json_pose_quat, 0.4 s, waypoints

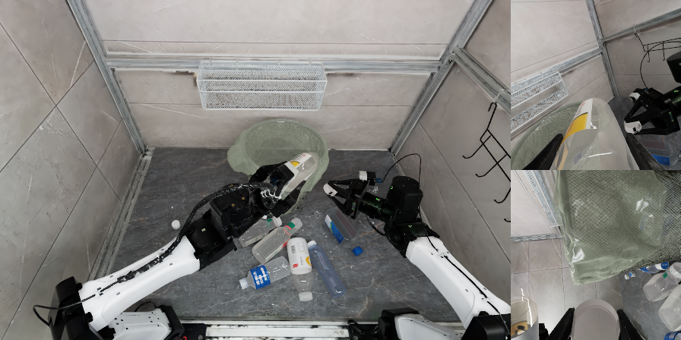R 333 -155 266, 60 78 -19, -14 -14 -98, 39. L 274 -15 399, 70 -72 4, -67 -67 -31, 56. Camera -115 74 874, 65 -1 -76, 0 -100 1
{"right": {"position": [0.333, -0.155, 0.266], "rotation": [0.604, -0.728, 0.258, -0.198], "gripper": 0.039}, "left": {"position": [0.274, -0.015, 0.399], "rotation": [0.173, 0.587, -0.365, 0.702], "gripper": 0.056}}

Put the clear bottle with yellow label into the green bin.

{"right": {"position": [0.382, -0.214, 0.183], "rotation": [0.485, -0.793, 0.108, -0.353], "gripper": 0.000}, "left": {"position": [0.385, -0.010, 0.402], "rotation": [0.180, 0.715, -0.291, 0.609], "gripper": 0.016}}
